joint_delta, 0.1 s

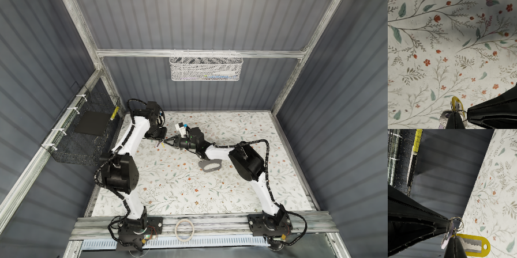R joints 44 134 88 40 -35 67, 379 201 154, 18 98 -9, 31 -14 -94, 1. L joints -9 104 98 -70 5 1, 386 230 171, 22 -12 -97, -19 -98 8, 2. Camera -119 67 876, 63 -2 -78, -3 -100 1

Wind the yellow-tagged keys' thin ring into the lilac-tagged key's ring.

R501517517507502496499 L498508501496508501498
